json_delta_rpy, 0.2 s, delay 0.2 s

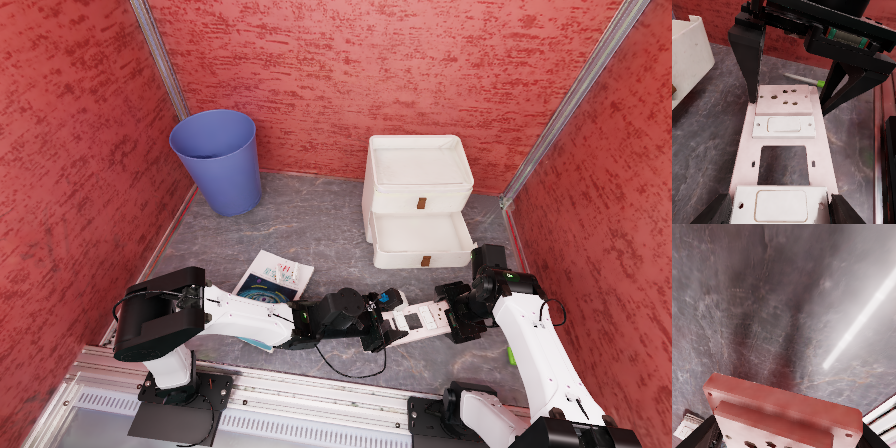R 191 -274 127, 17 21 -96, -92 -31 -23, 70. L 162 -161 146, 28 -88 -38, -95 -32 5, 56. Camera -114 -32 821, 62 4 -78, 10 -99 2

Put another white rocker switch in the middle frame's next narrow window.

{"right": {"grip": 0.61}, "left": {"position": {"x": 0.0, "y": -0.1, "z": -0.2}, "grip": 0.17}}
